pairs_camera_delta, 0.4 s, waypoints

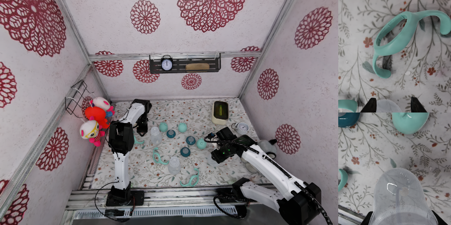R 274 242 792, -11 47 88, 85 -42 33, 58. L -183 137 946, -14 75 65, -17 -67 73, 40. Camera 895, -2 -64 -76

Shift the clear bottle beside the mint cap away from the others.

R: position x=+0 y=-1 z=-1 rotation rx=+0.1 ry=+0.2 rz=+0.2 grip=-18 | L: position x=-3 y=+11 z=-8 rotation rx=-4.0 ry=-1.6 rz=+1.2 grip=-1
